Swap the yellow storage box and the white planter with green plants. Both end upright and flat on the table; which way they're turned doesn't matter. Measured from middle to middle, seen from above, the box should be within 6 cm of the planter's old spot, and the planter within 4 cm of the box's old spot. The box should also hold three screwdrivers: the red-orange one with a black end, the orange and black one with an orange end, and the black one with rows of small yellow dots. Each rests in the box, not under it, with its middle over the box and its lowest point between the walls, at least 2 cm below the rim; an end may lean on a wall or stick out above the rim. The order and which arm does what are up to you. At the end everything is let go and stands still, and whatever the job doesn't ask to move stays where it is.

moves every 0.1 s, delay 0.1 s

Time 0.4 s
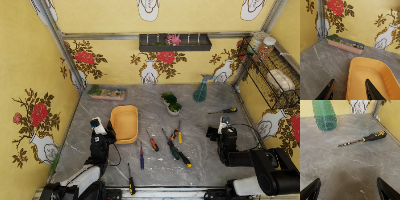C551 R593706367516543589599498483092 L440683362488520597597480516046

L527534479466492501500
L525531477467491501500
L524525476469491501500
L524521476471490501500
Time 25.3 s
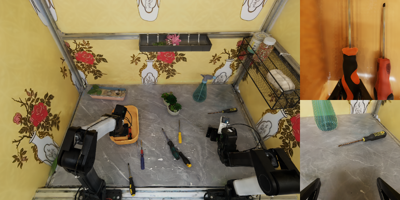C551 R594706367516543589599498483092 L453717363497596526600501507025

hold
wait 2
L500500499500500500514
L500500499500500500511
L500500499500500500510
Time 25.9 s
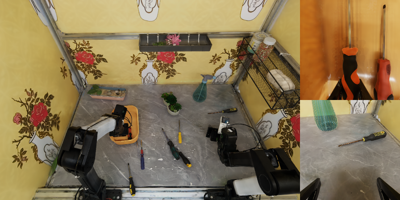C551 R594706367516543589599498483092 L452716363497596526600501508036

hold
hold
hold
R488497507498496500500 L500486499
R477494515496493500500 L501473499
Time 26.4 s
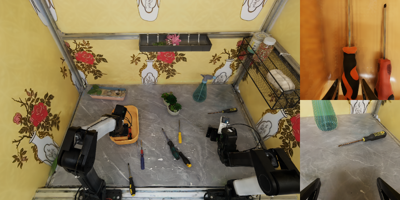C551 R592706368515544588599498484092 L452717362497597525600501508036

R467491522494490500500 L501460499
R463489525494488500500 L502449502
R463494522491488500500 L501449502507501498500
R463500519489488500500 L500455498509502497500
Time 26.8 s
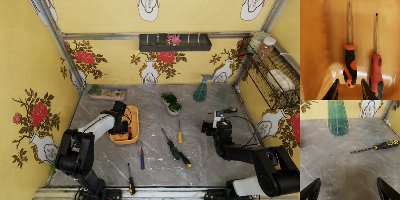C551 R582700377505546588600498495092 L452705363498596529600500508036

R462501518488487499500 L495465495513503495507
R462500518489487499500 L491472497517504493507
R462500518489487499500 L486481500520504493500
R461499518490486498500 L485483508523504494500
